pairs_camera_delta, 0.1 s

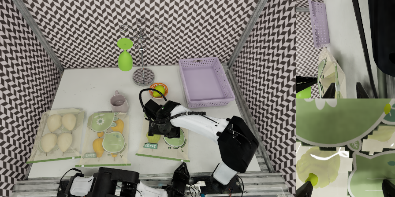R 75 172 818, 3 50 87, 100 6 -7, 94. L 162 318 781, 36 -54 76, -7 80 60, 30. Camera 861, -2 -55 -83

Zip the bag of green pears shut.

R: position x=+11 y=+26 z=+9 rotation rx=-4.7 ry=+3.2 rz=-1.0 | L: position x=-23 y=-15 z=-41 rotation rx=+0.5 ry=+1.3 rz=-2.0 grip=+15
